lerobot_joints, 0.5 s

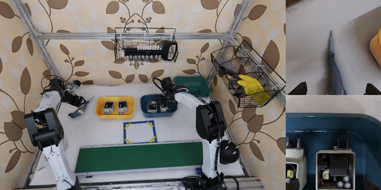R joints 17 120 95 -41 8 16, 484 -183 89, 43 0 -90, -1 -100 0, 82. L joints 15 128 107 -42 27 39, 538 371 105, 51 -33 -80, -52 -85 1, 76. Camera -107 30 867, 65 -7 -76, -9 -100 2
{"right_j1.pos": 16.8, "right_j2.pos": 120.4, "right_j3.pos": 95.2, "right_j4.pos": -41.0, "right_j5.pos": 7.7, "right_j6.pos": 15.8, "right_grip.pos": 87, "left_j1.pos": 15.3, "left_j2.pos": 128.1, "left_j3.pos": 107.4, "left_j4.pos": -42.4, "left_j5.pos": 26.6, "left_j6.pos": 39.5, "left_grip.pos": 80}

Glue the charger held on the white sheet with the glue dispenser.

{"right_j1.pos": 15.9, "right_j2.pos": 125.3, "right_j3.pos": 94.6, "right_j4.pos": -36.3, "right_j5.pos": 7.3, "right_j6.pos": 15.2, "right_grip.pos": 88, "left_j1.pos": 15.3, "left_j2.pos": 128.1, "left_j3.pos": 107.4, "left_j4.pos": -42.4, "left_j5.pos": 26.6, "left_j6.pos": 39.5, "left_grip.pos": 79}
